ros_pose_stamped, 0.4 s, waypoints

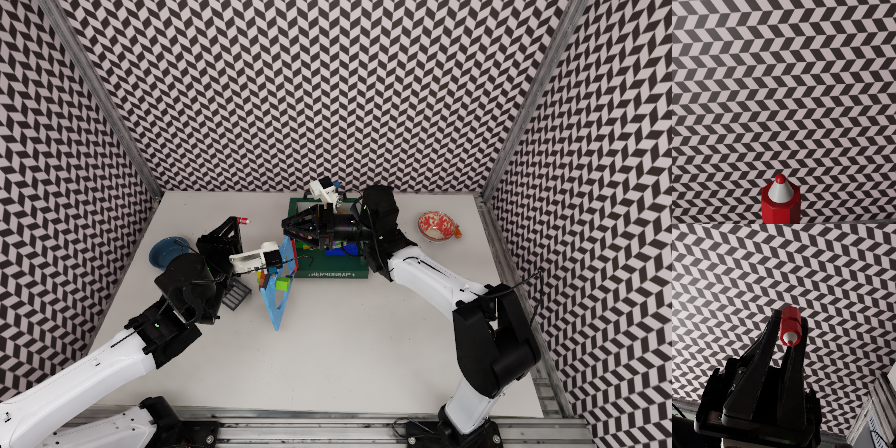R 324 43 335, -3 100 3, 26 3 -97, 35. L 326 155 339, 100 -9 -2, -1 4 -100, 12. Camera -109 -52 870, 64 0 -77, 0 -100 0
right_pose: {position: {x: 0.3238, y: 0.0425, z: 0.3350}, orientation: {x: -0.690, y: -0.100, z: -0.084, w: 0.712}}
right_gripper: {position: 0.0352}
left_pose: {position: {x: 0.3265, y: 0.1551, z: 0.3393}, orientation: {x: -0.469, y: 0.537, z: -0.508, w: 0.484}}
left_gripper: {position: 0.0119}

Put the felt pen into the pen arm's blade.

right_pose: {position: {x: 0.3246, y: 0.0499, z: 0.3554}, orientation: {x: -0.692, y: -0.079, z: -0.027, w: 0.717}}
right_gripper: {position: 0.0363}
left_pose: {position: {x: 0.3127, y: 0.1468, z: 0.3713}, orientation: {x: -0.415, y: 0.510, z: -0.558, w: 0.507}}
left_gripper: {position: 0.0000}
